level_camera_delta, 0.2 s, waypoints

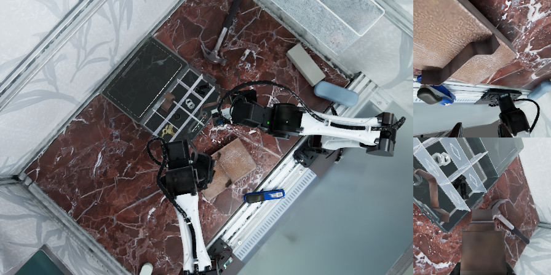R 79 952 194, -47 72 52, -16 -64 75, 29. L 15 973 -24, 49 86 15, 14 -24 96, 29. Camera 1157, 0 100 7, 100 0 0

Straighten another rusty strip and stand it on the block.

R530494471518492498471 L500500500500500500501
